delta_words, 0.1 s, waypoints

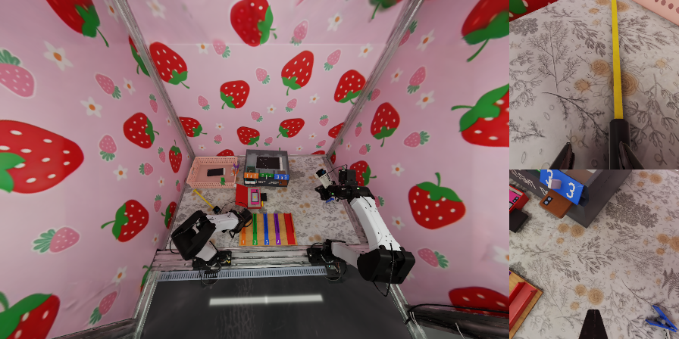R 351 688 420, -34 77 55, 85 0 52, 0. L -207 856 315, -65 61 46, 60 4 80, 40. Camera 893, 0 77 63, 100 0 0

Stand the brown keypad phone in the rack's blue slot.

R left 1 near 1 tipaway 0 L right 12 up 17 near 2 tipaway 1 tipright 3 open 1
